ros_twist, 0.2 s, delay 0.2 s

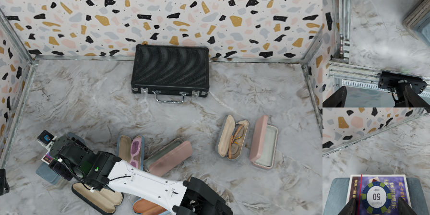R 272 304 139, 39 69 -61, 87 -49 0, 54. L 146 448 186, 0 -1 -100, 21 -98 0, 78. Camera -12 -9 933, 50 2 -87, 3 -100 0

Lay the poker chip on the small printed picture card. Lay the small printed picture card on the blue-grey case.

right_twist: {linear: {x: -0.072, y: -0.252, z: 0.027}, angular: {x: -0.08, y: 0.03, z: -0.07}}
right_gripper: {position: 0.054}
left_twist: {linear: {x: 0.000, y: 0.000, z: 0.000}, angular: {x: 0.00, y: 0.00, z: 0.00}}
left_gripper: {position: 0.078}
